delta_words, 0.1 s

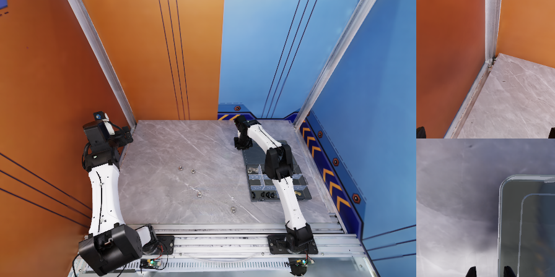R 201 847 633, 0 98 18, 100 -1 2, 24. L -401 536 481, -35 43 84, 92 1 38, 95. Camera 875, 0 76 65, 100 0 0

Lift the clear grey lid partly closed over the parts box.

R right 2 down 11 away 1 cw 1 open 1 L right 0 tipaway 0
